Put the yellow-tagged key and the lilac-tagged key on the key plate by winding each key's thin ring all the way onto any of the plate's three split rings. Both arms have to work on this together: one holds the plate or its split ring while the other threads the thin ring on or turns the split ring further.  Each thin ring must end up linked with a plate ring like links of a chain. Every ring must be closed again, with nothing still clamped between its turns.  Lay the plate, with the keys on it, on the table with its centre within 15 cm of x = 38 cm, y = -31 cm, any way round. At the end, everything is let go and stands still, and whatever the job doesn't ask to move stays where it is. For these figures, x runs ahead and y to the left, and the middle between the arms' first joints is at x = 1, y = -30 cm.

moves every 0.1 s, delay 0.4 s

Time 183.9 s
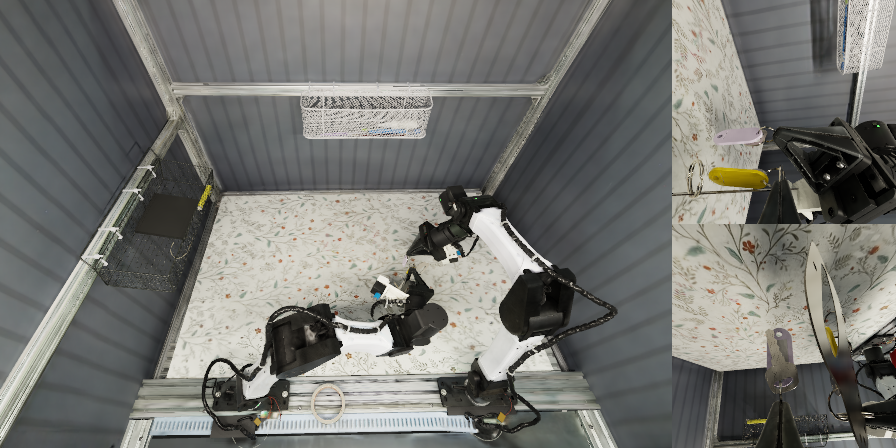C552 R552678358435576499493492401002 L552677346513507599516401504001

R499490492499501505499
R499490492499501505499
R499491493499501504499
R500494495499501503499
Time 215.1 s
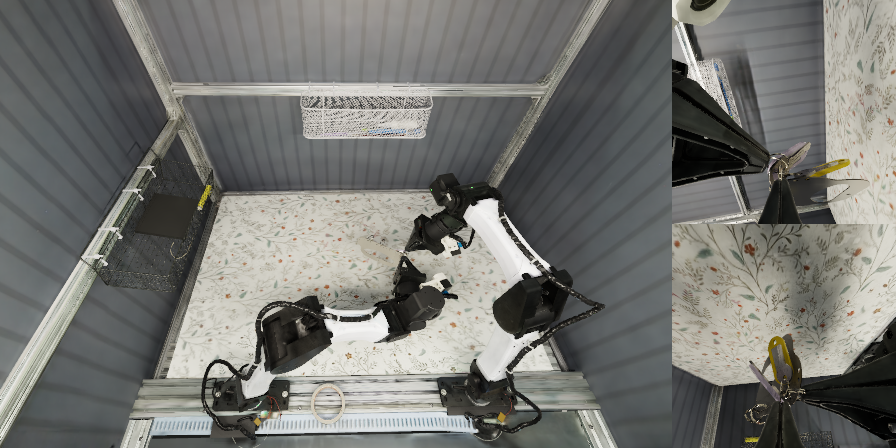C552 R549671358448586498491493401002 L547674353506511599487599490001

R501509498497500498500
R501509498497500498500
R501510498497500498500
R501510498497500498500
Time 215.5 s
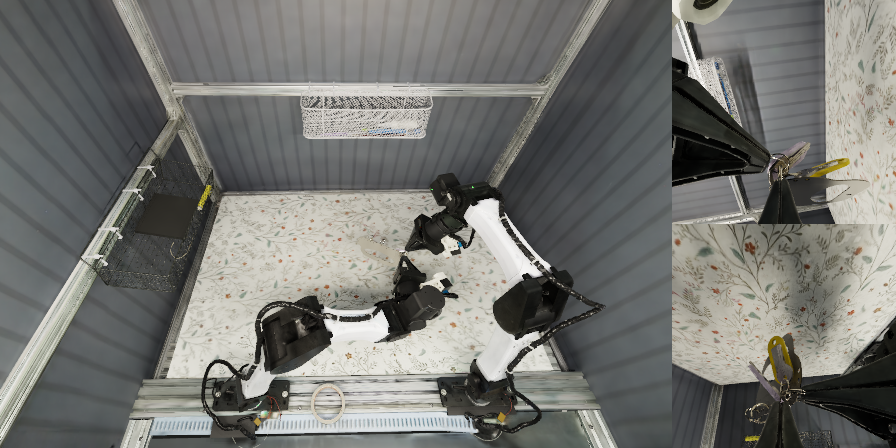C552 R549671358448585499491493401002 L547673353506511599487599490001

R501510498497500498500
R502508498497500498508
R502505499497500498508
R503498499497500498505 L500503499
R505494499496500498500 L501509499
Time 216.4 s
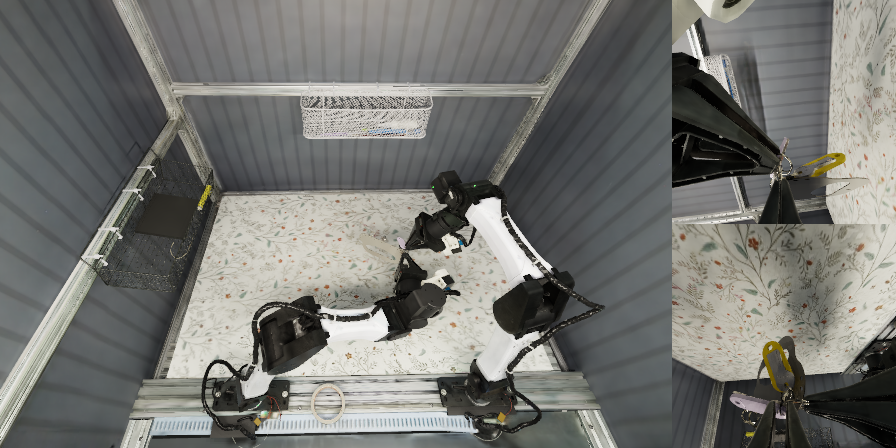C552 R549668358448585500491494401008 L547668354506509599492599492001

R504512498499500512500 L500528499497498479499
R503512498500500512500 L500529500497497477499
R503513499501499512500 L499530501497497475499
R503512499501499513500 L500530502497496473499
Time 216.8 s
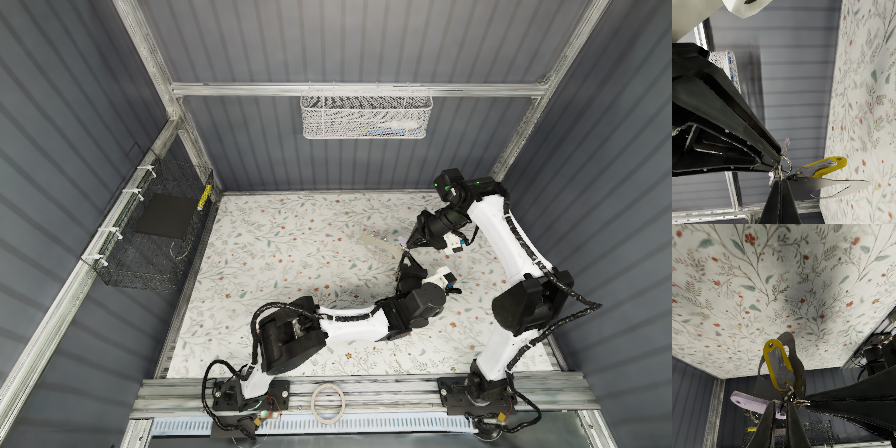C552 R550667358444583499490492401008 L547667353507508599500600492001

R502512499501499513500 L500530501497496473499
R502511498501499513500 L500531501497496472499
R501506498503499514500 L500535502496497475499
R501506498503500514500 L500536501496497475499
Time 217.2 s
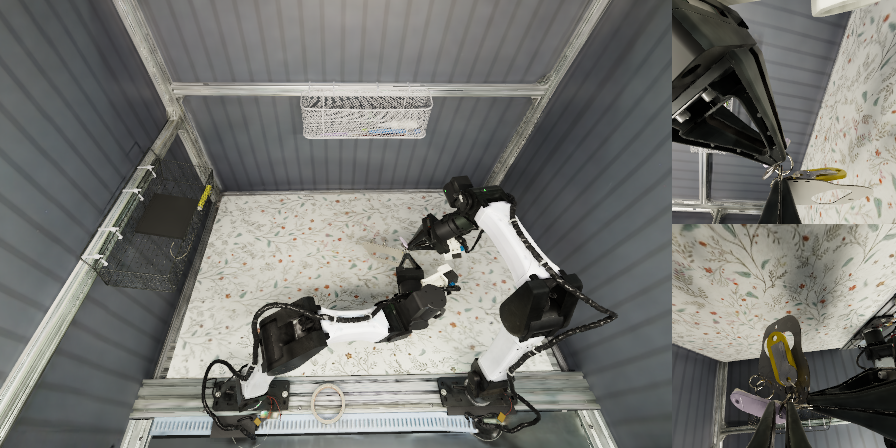C552 R551669358432574500489490401008 L548669353508509599523597490001

R500498501506500516500 L499544501494497480499
R500489505508501514500 L496551503493497494499
R500484505509501511500 L495554503493497505499
R499482504508500509500 L495556503493498513499
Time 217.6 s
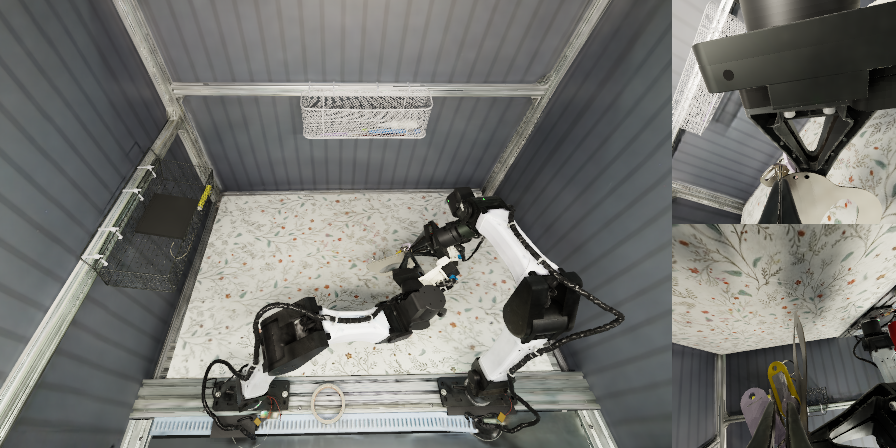C552 R551675356425566497491485402008 L549666352509505599558581491001

R500483502507500507500 L495557504493498517499
R501483502507500506500 L495557503493498519499
R501484502506501506500 L495558503493498520499
R501486501506501505500 L495557503493498521499
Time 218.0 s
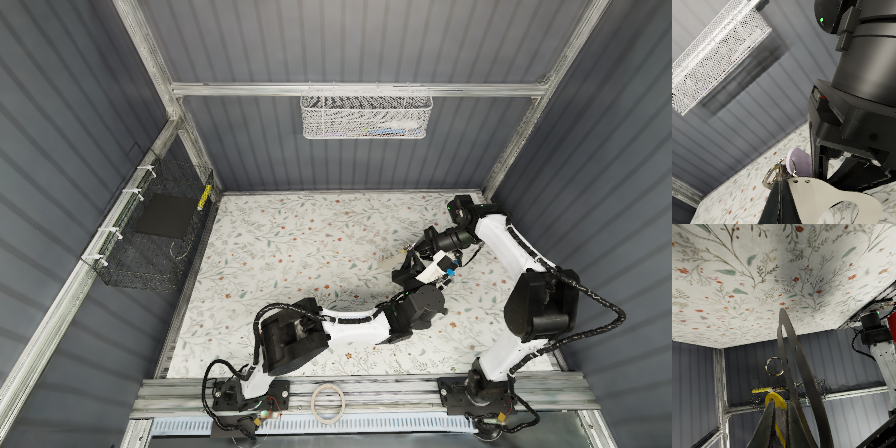C552 R551678356420560497491484402008 L549664352510503599577563491001

R500490500504500503500 L495553502493498520499
R500495500 L495539501495499517499
R498497500 L498522501496500512499
R498498500 L499515500497501509499
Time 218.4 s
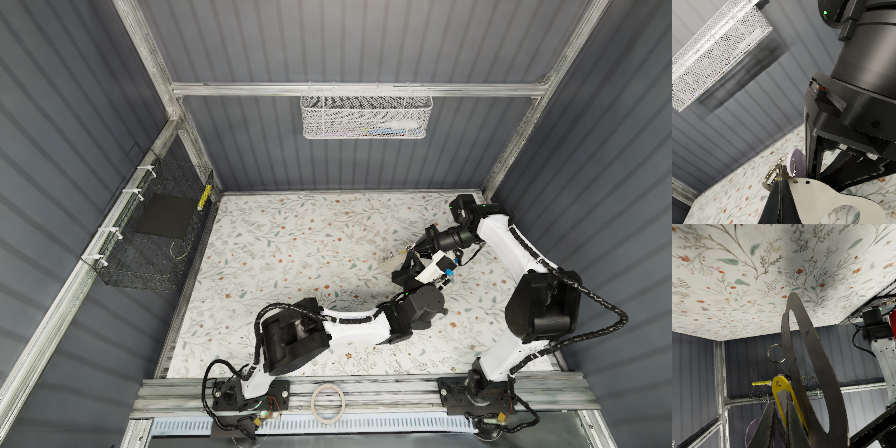C552 R551675357418557500491488401008 L550666352510504599578562490001

L499505500499500505499
L499498500
L499496501
L499496501
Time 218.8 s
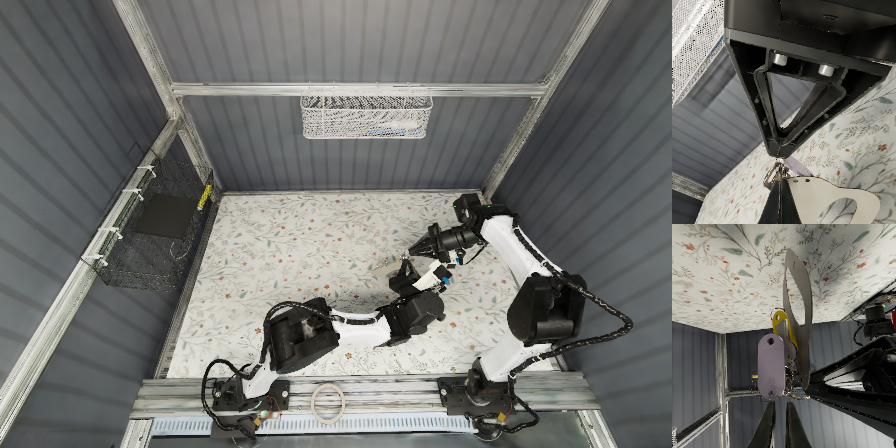C552 R551673357417555502491490401008 L549678352508510599567573487001

L499496501
L499496501
L499496501
L499496501
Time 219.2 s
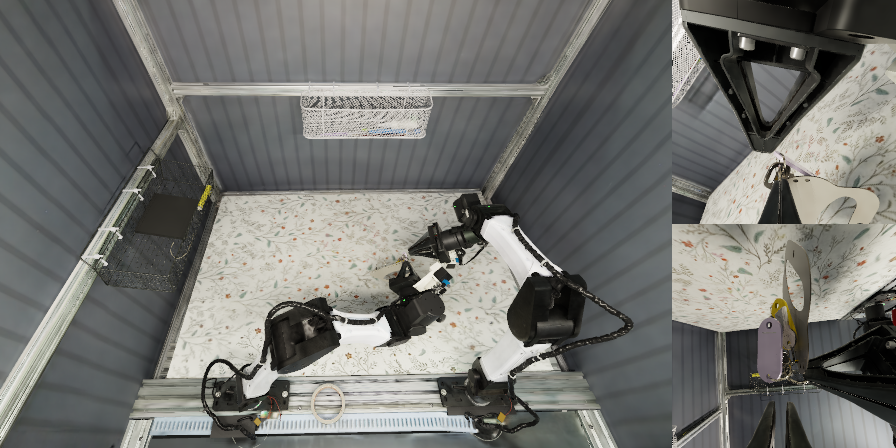C552 R551673357416555502491490401008 L549679352508511599566574487001

L499496501
L499496500
R501502499 L499497500
L499497500
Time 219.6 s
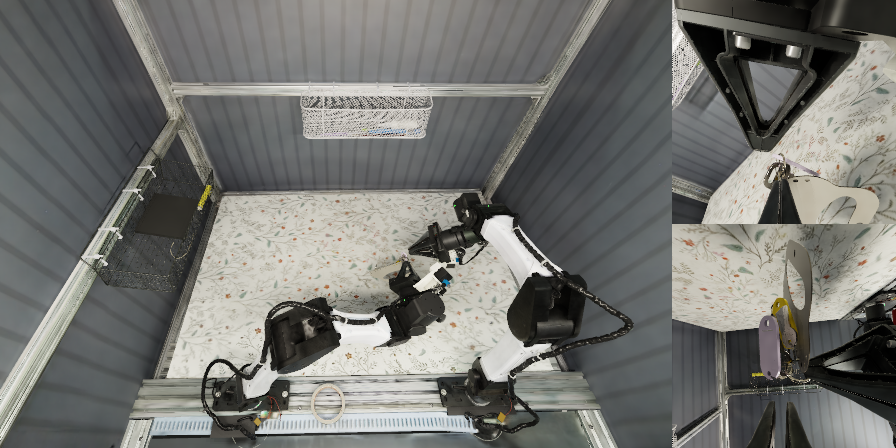C552 R551673357416555502491491401008 L549679352508510599565574487001

L500498500
hold
hold
hold
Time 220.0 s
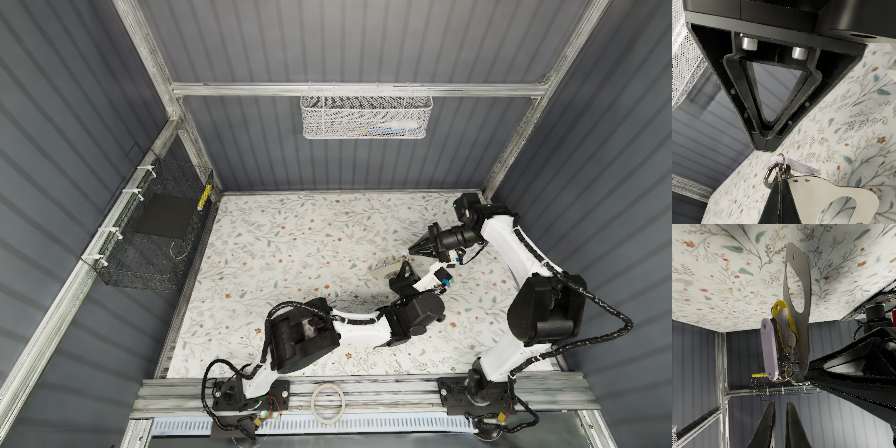C552 R552673357417555502491490401008 L549678352508510599566574487001

hold
hold
hold
hold
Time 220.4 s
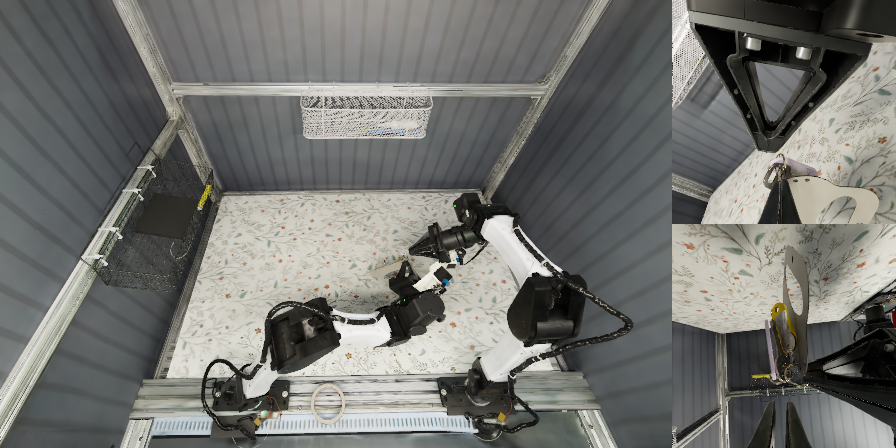C552 R552673357417556502491490401008 L549678352508510599566574488001

hold
hold
hold
hold
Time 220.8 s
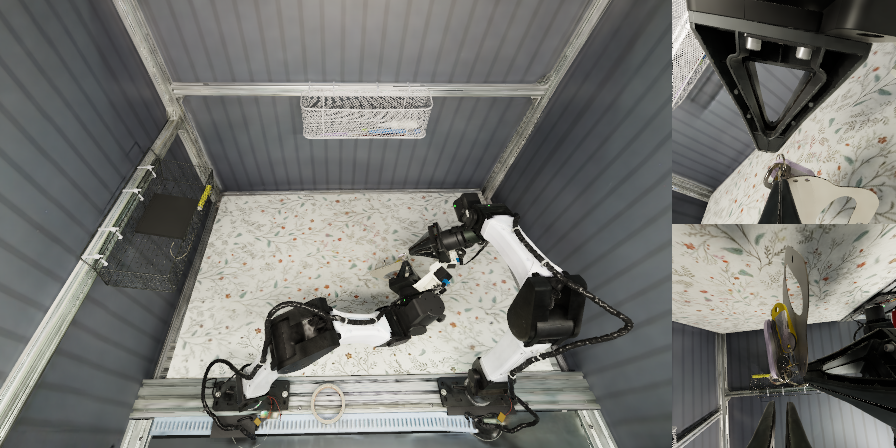C552 R552673357417556502491490401008 L549678352508510599566574488001

R499500500518488500500
R500500500536476500500
R500500500551466500500
R500500500558461500500
R500500501562459500500
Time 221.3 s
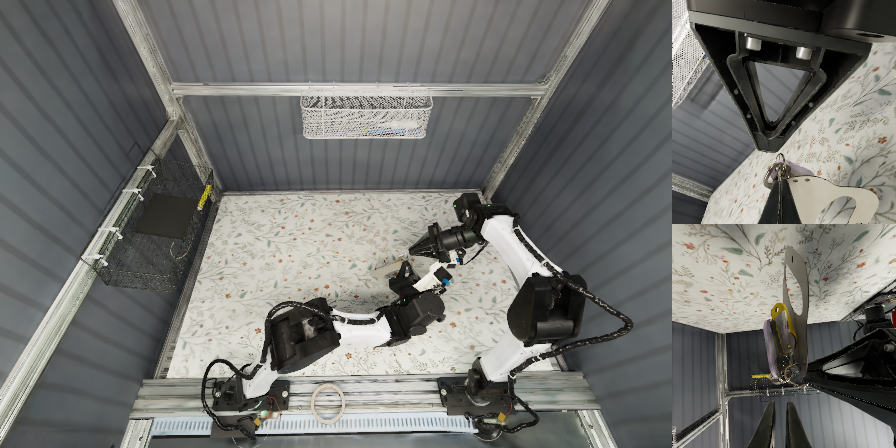C552 R552673357417556502492492401008 L549678352508510599566574488001

R500500501564458500500
R499500501566457501500
R499500501567456501500
R499500501567456501500
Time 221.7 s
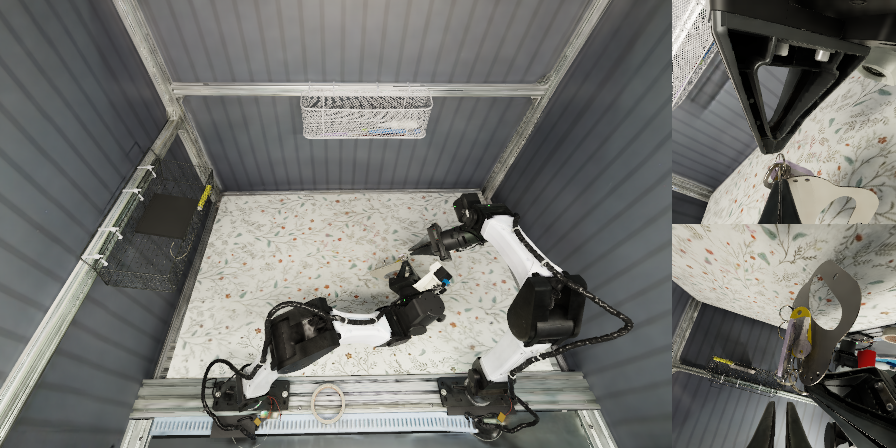C552 R552673357417556501522535409008 L549678352508510599566574488001

R499500501567456501500
R500502502549468502500
R501505502530479503500
R502507503515488504500
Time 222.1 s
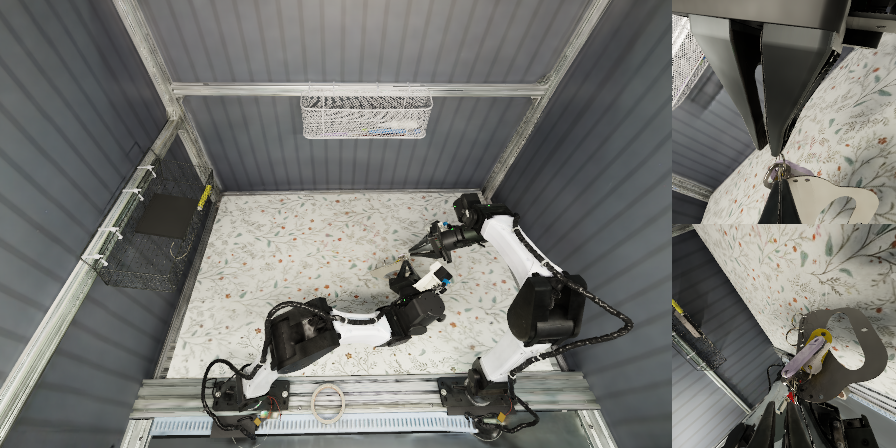C552 R552674356417556501553579469009 L549678352508510599566574488001

R502509503506492505500
R501508503502495506500
R502505504501497507500
R501500504501498507500
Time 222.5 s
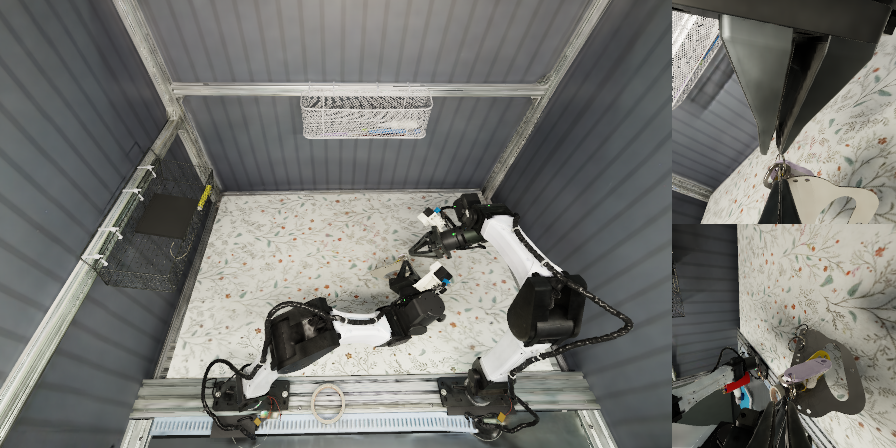C552 R552674356417556501556582513009 L549678352508510599566574488001

R500499504501499506500
R499498503500500505500
R499496504500500505500
R499496504500500505500
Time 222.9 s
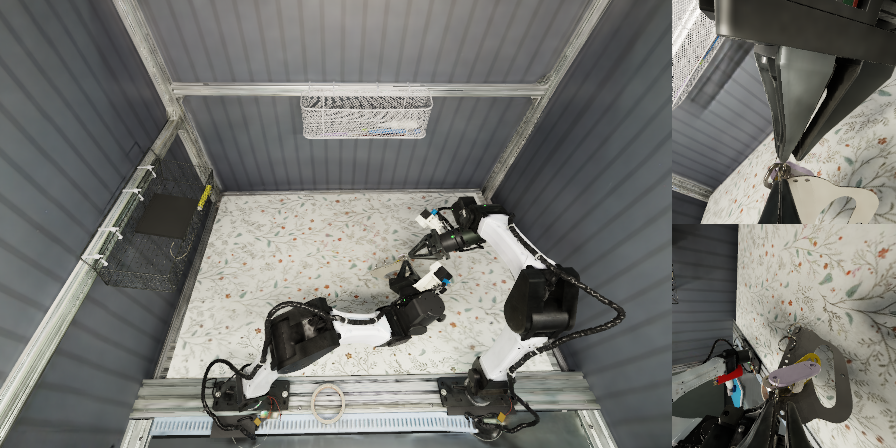C552 R553678357416555497553583519009 L549678352508510599566574488001

R500496504500501505500
R500498503500501504500
R500498502
hold
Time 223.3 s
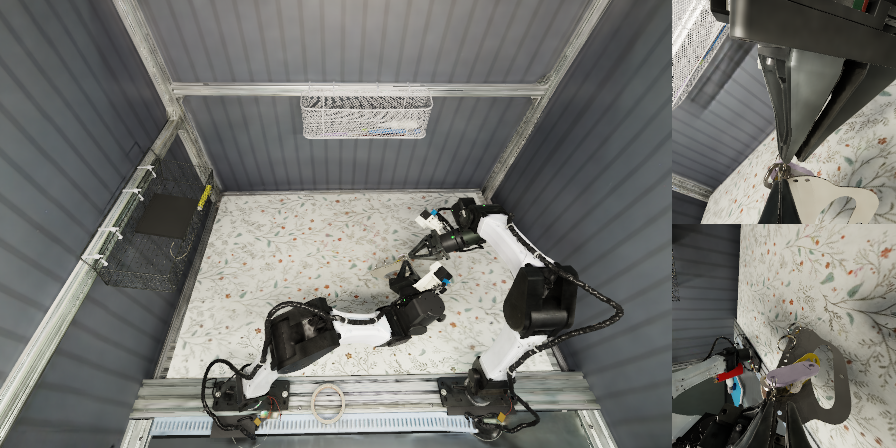C552 R553678357416553496552583520009 L549678352508510599566574488001

hold
hold
hold
hold
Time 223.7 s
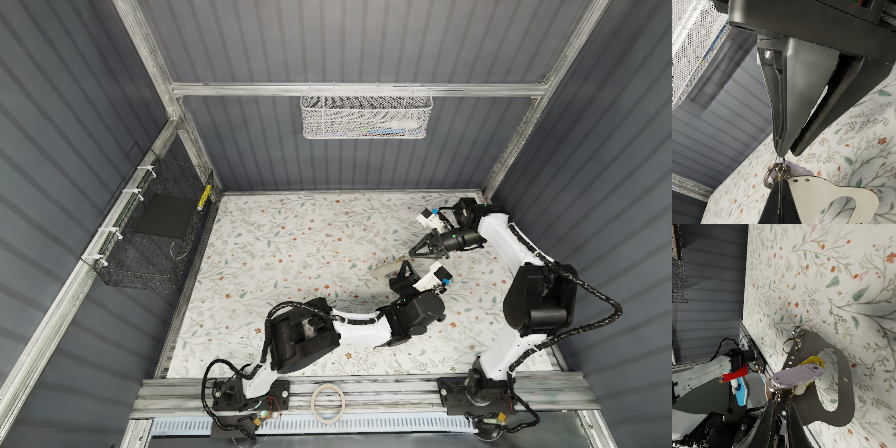C552 R552677357414550497549585519009 L549678352508510599566574488001

hold
R499502501
R497502501
R495503501
R494503501
R495503500
R496503499
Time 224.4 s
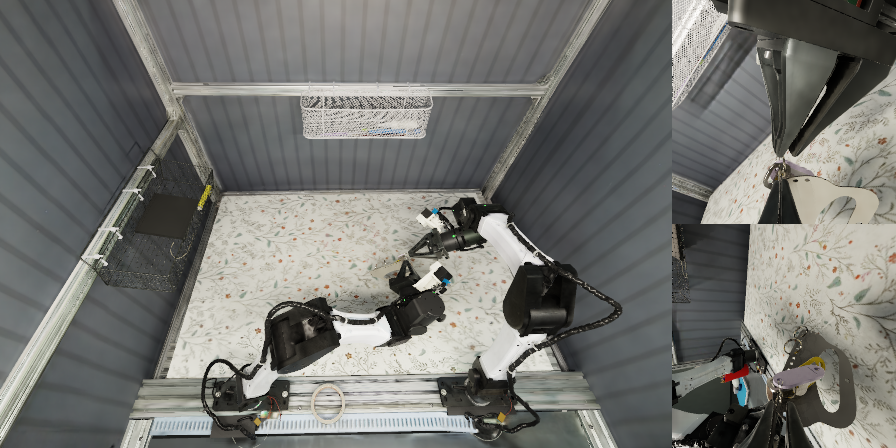C552 R552677358413550497549585520009 L549678352508510599566574488001

R496503497
R496503497
R496503496497500499500
R497502497
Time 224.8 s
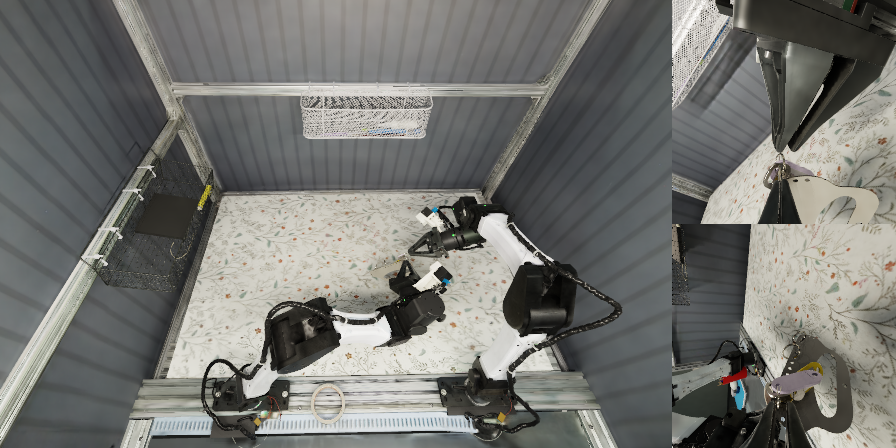C552 R552677359413550498549585521009 L549678352508510599566574488001

R498502498
hold
hold
hold
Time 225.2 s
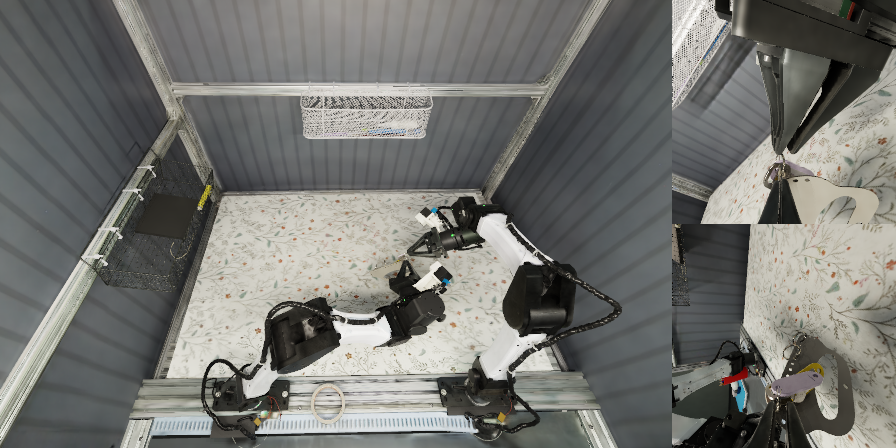C552 R552677359413550498549585519009 L549678352508510599566574488001

R499501499
R498502499
R499501499501500499495
R500500500501500499495
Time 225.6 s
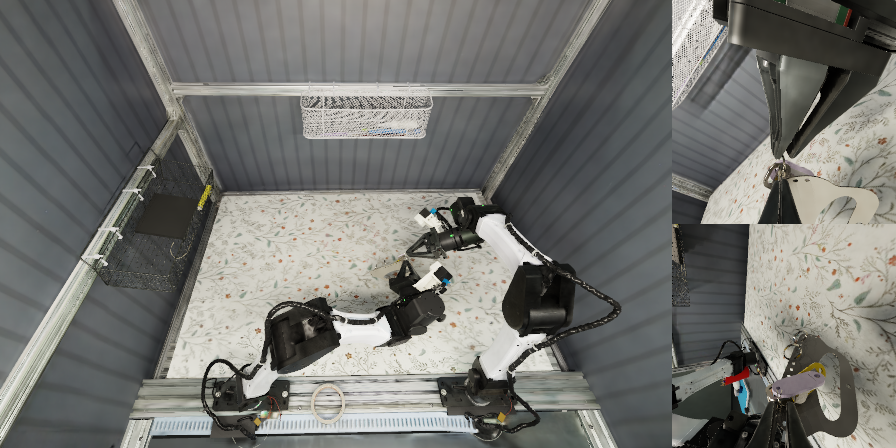C552 R551678358413550497549585518009 L549678352508510599566574488001

hold
R501498501
R501498501
R501498501
R501498501
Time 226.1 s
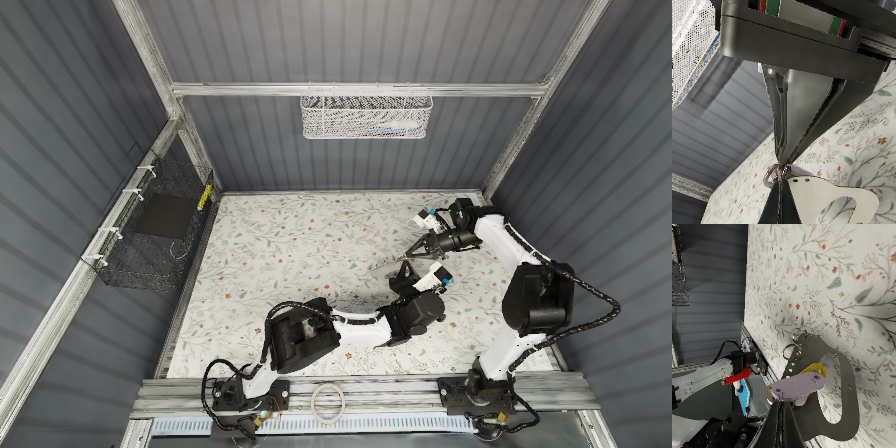C552 R551678358414550496549586517003 L549678352508510599566574488001

hold
hold
R501498501
R501498501
R501498501
R501498501
R501498501
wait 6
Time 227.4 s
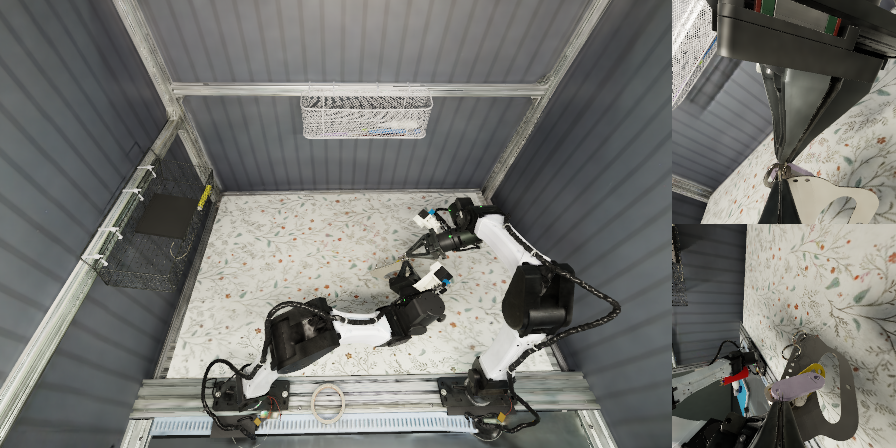C552 R551678358414551497550585518003 L549678352508510599566574487001

hold
R500499499505497506500 L499499500500500501499
R500499499510494511500 L499499500500500503499
R499499499515492515500 L499499500500500504499
R499499498517491518500 L499499500500501506499
R498500498519491518500 L500500500500501507499
R498500498520491518500 L500500500500501507499
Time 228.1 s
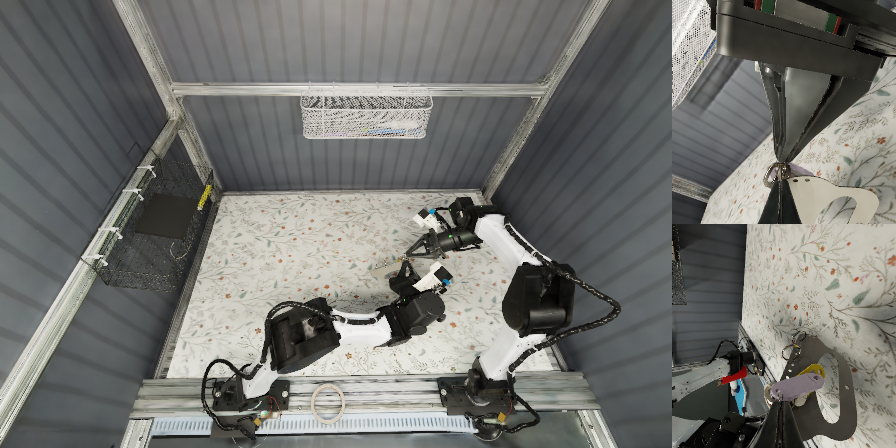C552 R551678358414551497549584522003 L549678352508510599566574487001

R497501499521492516500 L500500500500501507499
R498501499522492515500 L500500500500501508499
R498501499522492512500 L501500500500502508499
R499500499523492510500 L501500500500502508499
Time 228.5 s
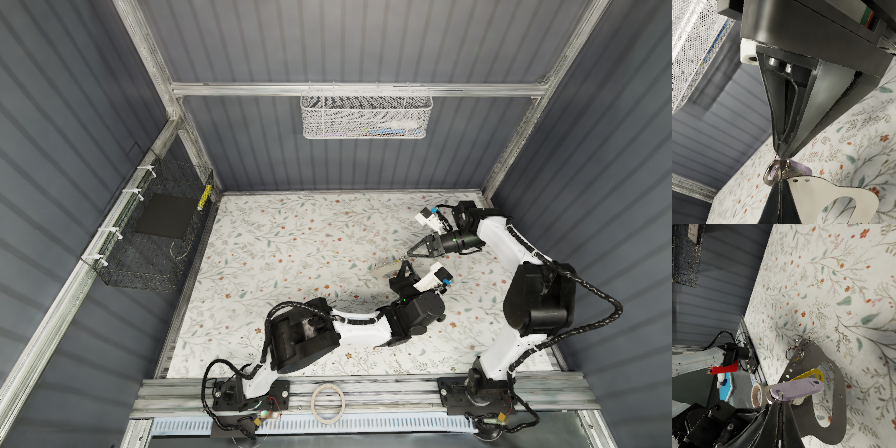C552 R551677358410543498538582542003 L549678352507510599564576488001

R499500499522491507500 L501500500500502508499
R500500498522490504500 L501500500500502508499
R500501498521489501500 L501500500500502508499
R500501498519488497500 L501500500500502508499
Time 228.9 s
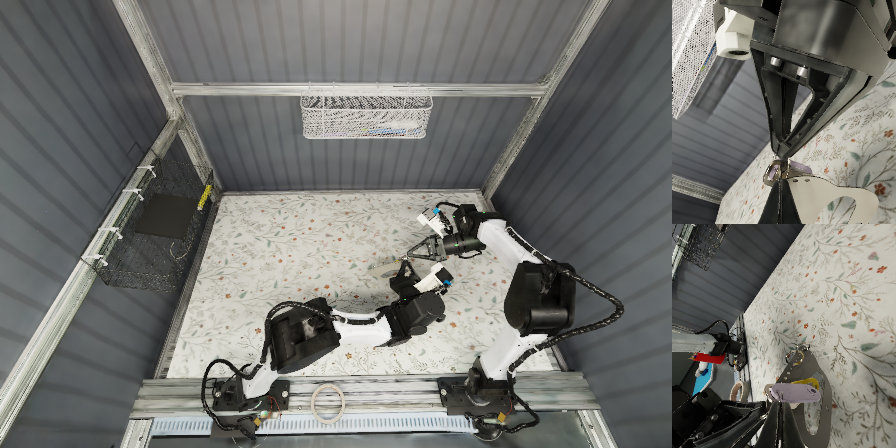C552 R551677358407536499527571565003 L548678352507510599560579488001

R499503498517486494500 L501501500500502508499
R499505499515485491500 L500502500499502508499
R499507499514484490500 L499503500499501509499
R500509499512484489500 L500504499499501509499
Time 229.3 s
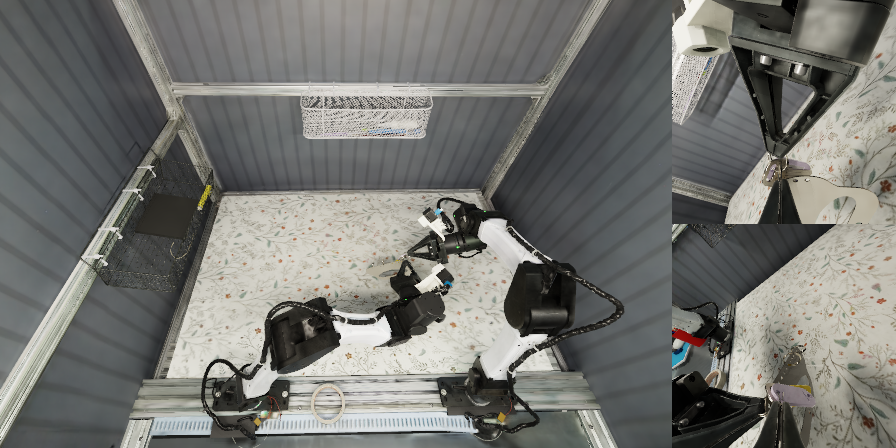C552 R551676358407537499519552583003 L549678352507509599555583488001

R500510498511485487500 L500505498499502510499
R500511498511486486500 L500506498499502510499
R500511498510488486500 L500506498499502510499
R501511499508490487500 L500506498499502509499
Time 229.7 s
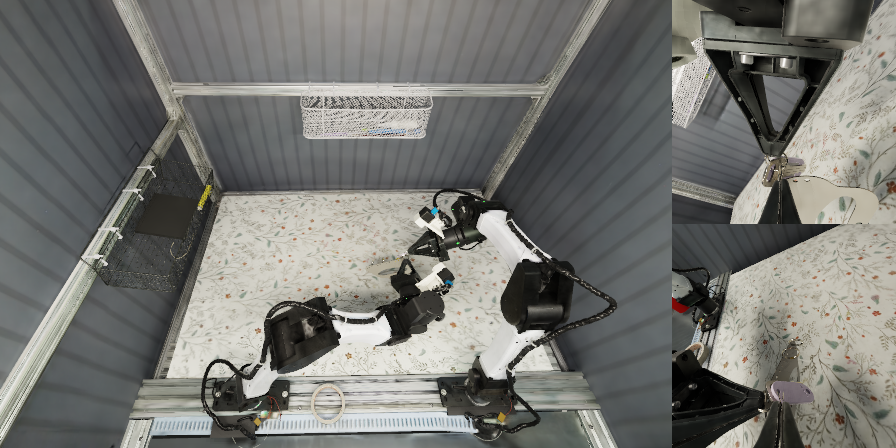C552 R551674358412547494511532594003 L549676353507509599553584489001

R501510499503494491500 L500506498499501508499
R501510499499497495500 L500506498499501507499
R502510499497499497500 L499506498499501506499
R501509499497500498500 L499506499499501505499
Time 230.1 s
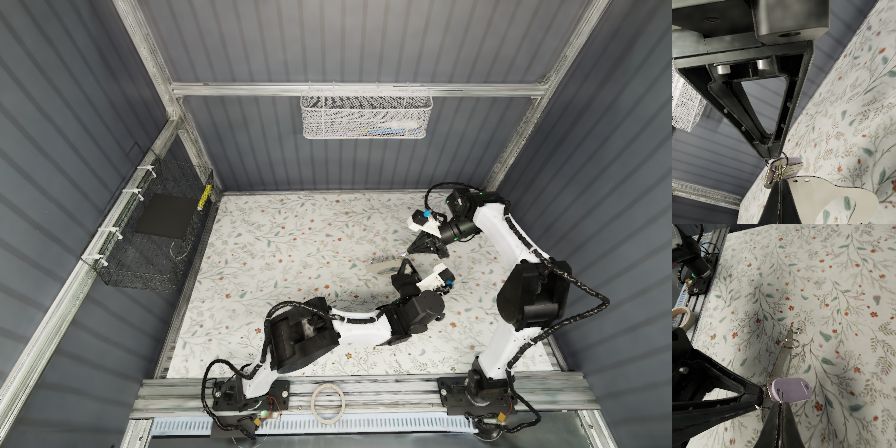C552 R551674358421561490501516599003 L549676353507509599549586489001

R501508499496500499500 L499505499499501503499
R500508499496500500500 L499505499
R500507499496500500500 L499504499
R499507499497500500500 L498504500
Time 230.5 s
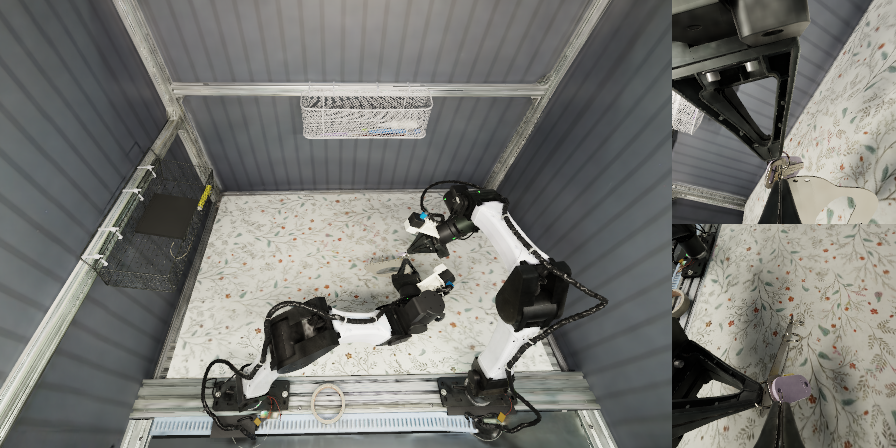C552 R551674358425565490498512599003 L549676353507509599546588489001

R499506499 L499503500
R500504500
R500503500
R500502500
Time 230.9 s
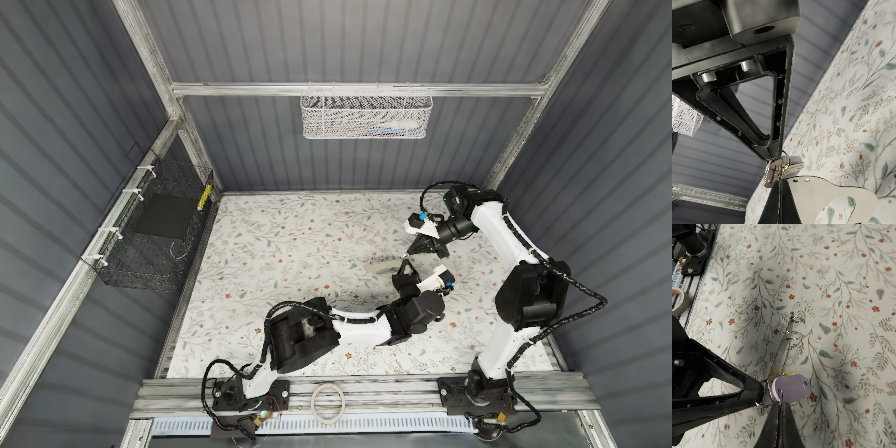C552 R551675358426566489498513599003 L549677353507510599544589488001

hold
hold
hold
hold
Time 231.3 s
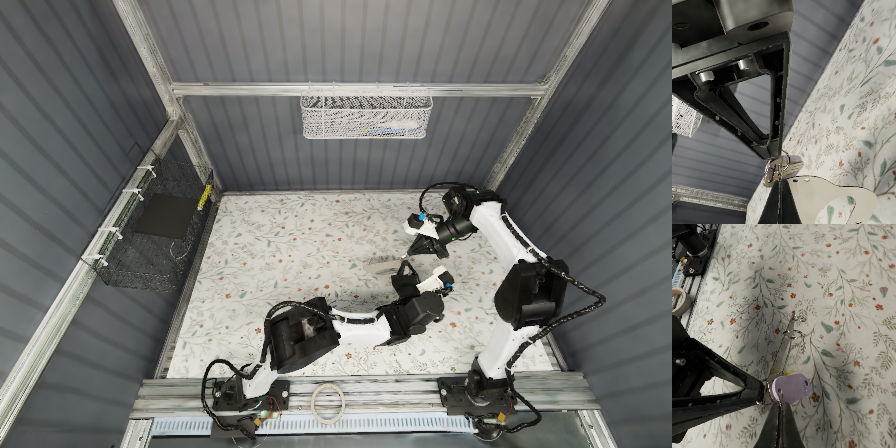C552 R551676358426566488498515599003 L548678353508510599543589488001

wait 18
R500500500499500500506
R500499500499500500506
R500499500499501507505 L500500500500500498499
R500497500499502514500 L500500500500499495499
R500496499499502519500 L500500500499499493499
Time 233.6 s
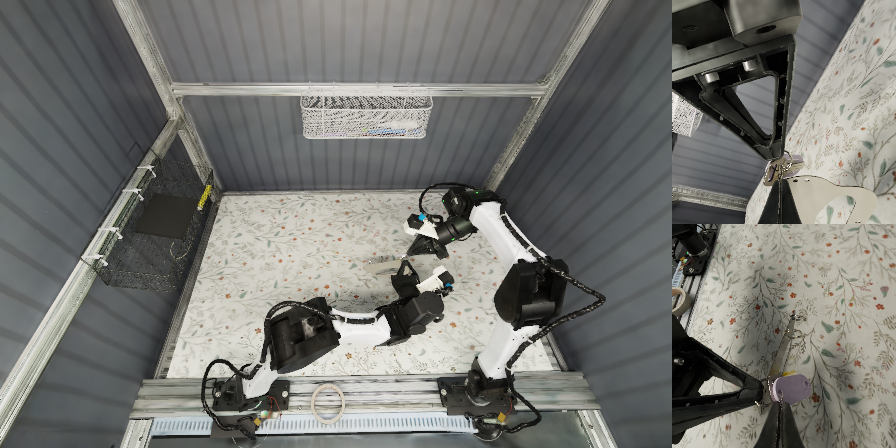C552 R551676358426566488498515599003 L548678353508510599544589488001

R500494501501503522500 L500500500499499491499
R499492502502503524500 L500501500499499491499
R498492501502503525500 L501501500499499492499
R498492502502502518500 L501501500499499494499
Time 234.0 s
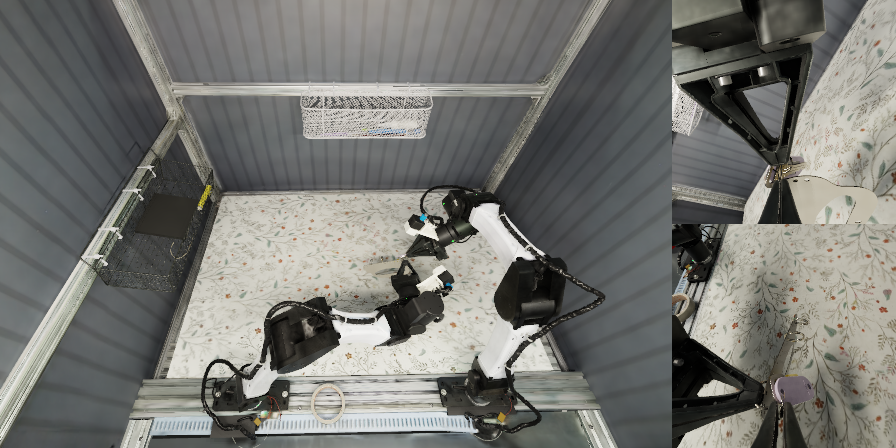C552 R551677357422561487498517598005 L548678353508510599546588488001

R498492502502501512500
R498491502503500507500
R499493501502500504500
R499494500
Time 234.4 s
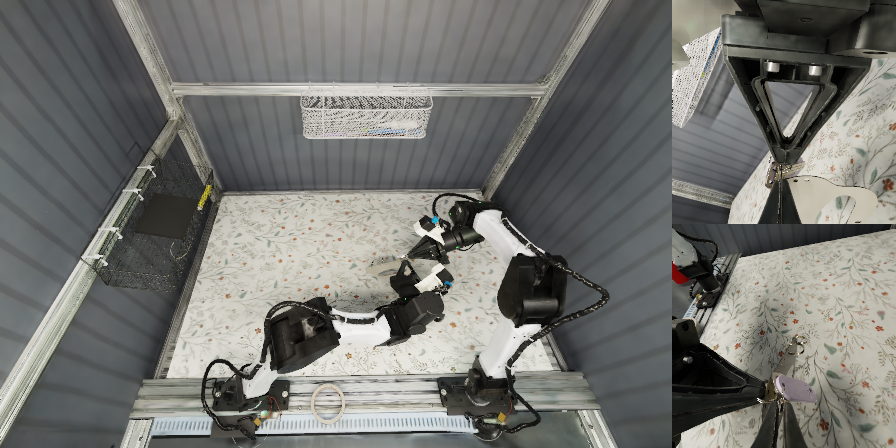C552 R552678357410543490498518598005 L548678353507510599554583488001

R500495500
R500496500
R500497500
R501498500
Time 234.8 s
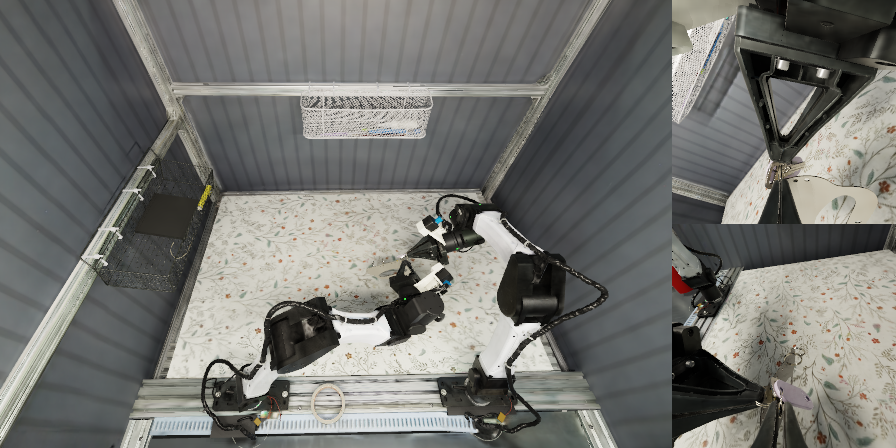C552 R551677357408538491496515599005 L548678353507510599557581488001

R501498500
hold
hold
hold
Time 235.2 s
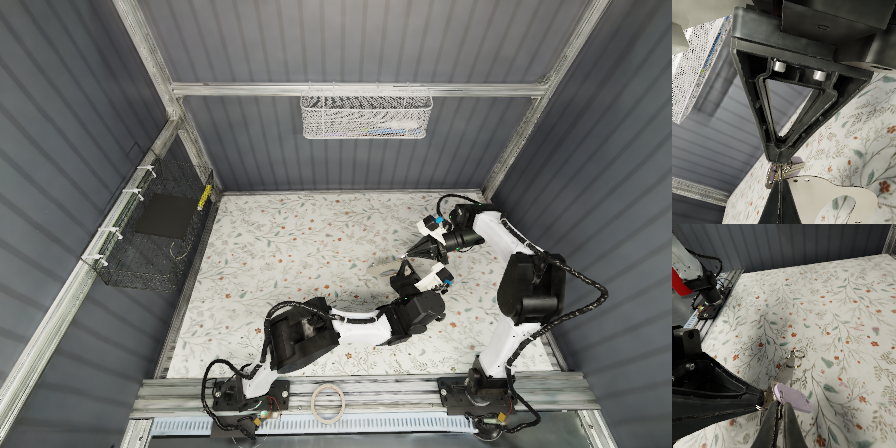C552 R551676357407536491496515599005 L548678353507510599556582487001

hold
hold
hold
R501500500
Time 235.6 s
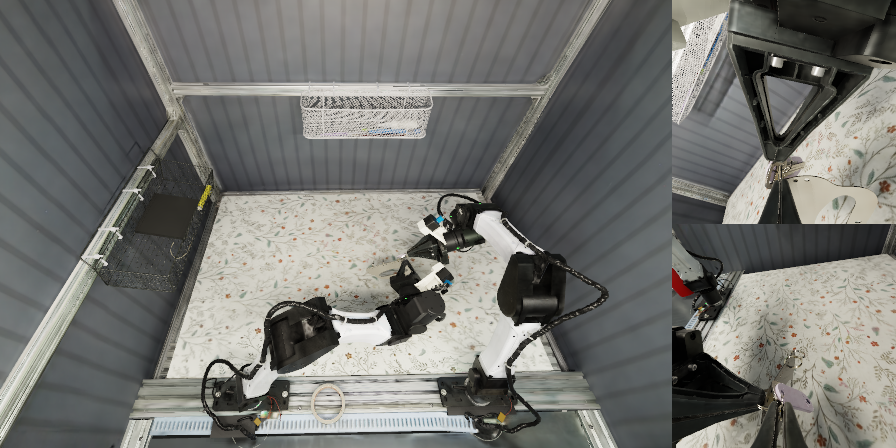C552 R551676357407536491496515599005 L548678353507511599556582487001

R501500500500500502500 L500501500500500495499
R501500500500501504500 L500501500500499489499
R501500500499501505500 L501502500500499483499
R500500499499501506500 L501502500499499480499
R500501498498501506500 L501503500499498478499
R500502498498501506500 L502504500499498478499
R500503497498501507500 L502504500499498478499
